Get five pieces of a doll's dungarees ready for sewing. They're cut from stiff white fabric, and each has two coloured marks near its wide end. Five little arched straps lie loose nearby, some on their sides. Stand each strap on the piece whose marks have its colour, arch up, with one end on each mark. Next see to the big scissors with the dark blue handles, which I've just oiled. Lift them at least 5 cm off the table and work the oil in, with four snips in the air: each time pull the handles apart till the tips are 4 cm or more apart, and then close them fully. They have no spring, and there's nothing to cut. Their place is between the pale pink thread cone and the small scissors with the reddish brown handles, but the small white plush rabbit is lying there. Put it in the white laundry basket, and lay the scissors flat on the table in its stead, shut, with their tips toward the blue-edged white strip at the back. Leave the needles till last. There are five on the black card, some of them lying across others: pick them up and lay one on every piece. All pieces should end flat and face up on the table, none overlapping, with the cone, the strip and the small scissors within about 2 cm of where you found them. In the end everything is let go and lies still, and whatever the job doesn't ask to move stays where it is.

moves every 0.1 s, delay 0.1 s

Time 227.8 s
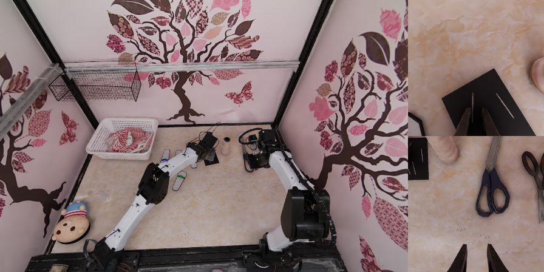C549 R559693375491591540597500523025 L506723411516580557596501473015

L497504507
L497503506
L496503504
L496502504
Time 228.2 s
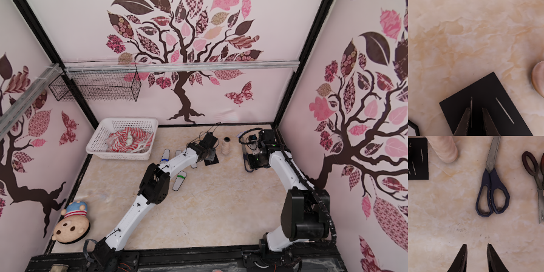C549 R559693375491591540597500523025 L506723412516580558596500473015

L495503504
L495502504
L496502503
L497502502
L499502500
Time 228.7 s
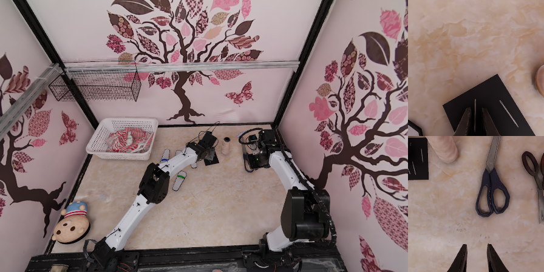C549 R559693375491591540597500523025 L505723413516580558596500473015

L501502498
L501503498
L501502498
L501503498
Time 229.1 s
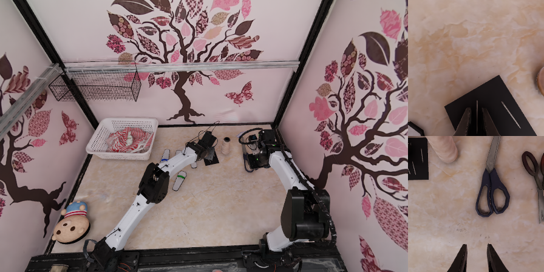C549 R559693375491591540597500523025 L505723413516580558596500473015

L500502498
L500502498
L500502498
L500502498
